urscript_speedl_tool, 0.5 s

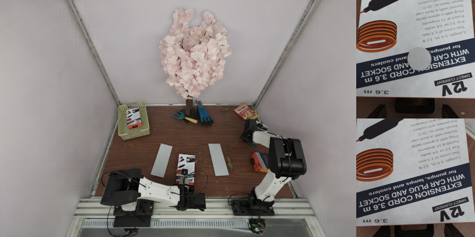R 465 849 507, 41 83 37, 68 -2 -73, 59. L 16 851 214, 7 83 55, 99 -1 -11, 59. Camera 887, -2 77 64, 100 2 0

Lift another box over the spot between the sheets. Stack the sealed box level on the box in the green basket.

speedl(in_tool([0.001, 0.000, 0.002, -0.01, 0.00, 0.00]), a=5) # right
rq_move(90) # right
speedl(in_tool([0.002, 0.001, 0.003, 0.00, 0.00, 0.01]), a=5) # left
rq_move(88) # left
